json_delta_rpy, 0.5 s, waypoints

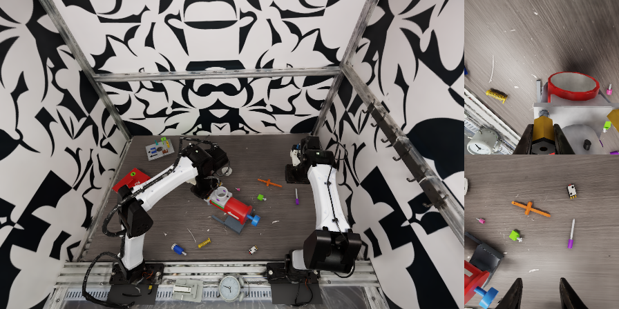R 301 -314 215, 33 9 -94, 0 -100 -10, 36. L 258 31 166, -1 3 -100, 83 -56 -3, 19. Camera -133 -87 921, 62 1 -78, 0 -100 -2

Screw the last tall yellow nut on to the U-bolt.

{"right": {"position": {"x": 0.3, "y": 0.1, "z": 0.1}, "grip": 0.39}, "left": {"position": {"x": 1.1, "y": -0.2, "z": -1.9}, "rotation": {"roll": -1.0, "pitch": -0.9, "yaw": 0.6}, "grip": 0.00}}
